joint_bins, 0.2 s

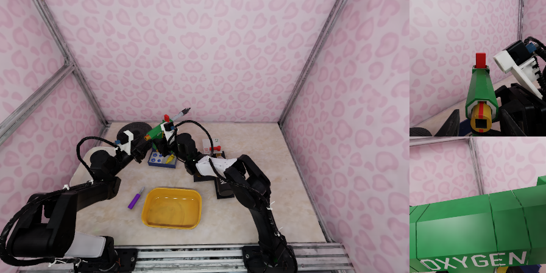R joints 44 124 83 37 -9 10, 436 154 208, 60 79 -8, 77 -60 -19, 45. L joints -1 83 30 64 38 -1, 387 190 259, 76 -63 13, -63 -77 -9, 44. Camera -105 -28 828, 66 -4 -75, -2 -100 3

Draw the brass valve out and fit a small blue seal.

128 127 127 130 128 128 0 128 128 128 127 126 128 0
